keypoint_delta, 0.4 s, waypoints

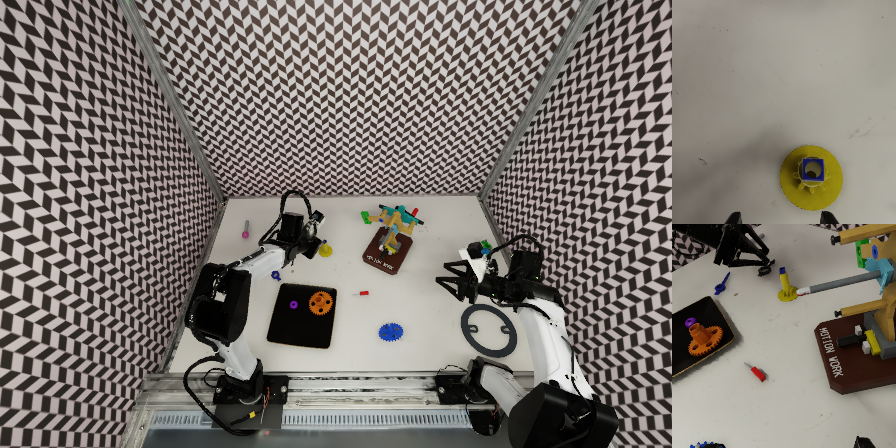R 283 670 362, -79 35 50, 59 20 78, 56. L -88 780 557, 37 69 63, 81 10 -58, 35. Camera 881, -1 78 63, 100 2 0

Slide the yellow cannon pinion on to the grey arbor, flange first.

R500500500500500499499500499 L503506496516501483510509490
